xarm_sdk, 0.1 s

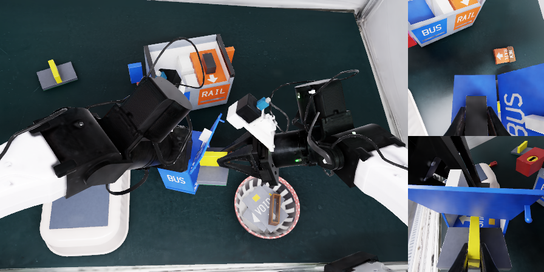R 221 -96 164, 6 87 -49, 91 -25 -32, 12. L 244 -15 178, 40 -45 -80, -32 -89 33, 22. Camera 1 2 714, 43 -10 -90, -5 -99 9
right.set_servo_cartesian([221.4, -96.3, 163.6, -147.2, -54.1, 47.2])
right.set_gripper_position(115)
left.set_servo_cartesian([243.6, -15.3, 178.0, 157.4, -29.6, -8.4])
left.set_gripper_position(211)

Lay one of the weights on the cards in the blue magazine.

right.set_servo_cartesian([221.5, -98.0, 160.6, -148.0, -53.3, 47.3])
right.set_gripper_position(0)
left.set_servo_cartesian([240.3, -16.2, 177.0, 157.2, -28.9, -9.1])
left.set_gripper_position(0)
